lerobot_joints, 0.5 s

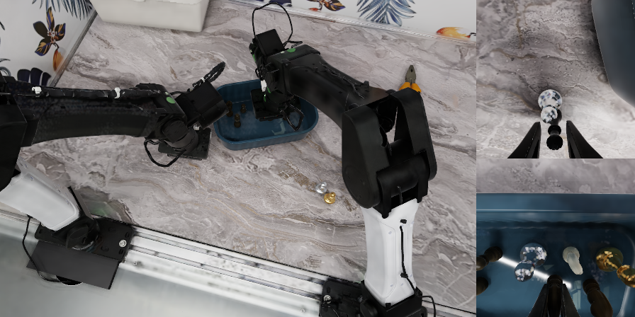R joints 38 127 98 -48 3 12, 381 -18 29, 20 9 -98, 43 -90 0, 12. L joints -41 91 50 -39 -10 -46, 239 140 33, 23 3 -97, 11 -99 -1, 29. Camera -49 -50 722, 39 11 -92, 25 -97 -1
{"right_j1.pos": 38.4, "right_j2.pos": 127.1, "right_j3.pos": 98.3, "right_j4.pos": -48.2, "right_j5.pos": 3.2, "right_j6.pos": 12.4, "right_grip.pos": 13, "left_j1.pos": -41.4, "left_j2.pos": 91.3, "left_j3.pos": 49.5, "left_j4.pos": -38.6, "left_j5.pos": -10.5, "left_j6.pos": -45.8, "left_grip.pos": 30}

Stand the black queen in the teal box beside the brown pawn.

{"right_j1.pos": 38.4, "right_j2.pos": 127.1, "right_j3.pos": 98.3, "right_j4.pos": -48.1, "right_j5.pos": 3.2, "right_j6.pos": 12.4, "right_grip.pos": 25, "left_j1.pos": -41.4, "left_j2.pos": 91.3, "left_j3.pos": 49.5, "left_j4.pos": -38.6, "left_j5.pos": -10.5, "left_j6.pos": -45.8, "left_grip.pos": 0}
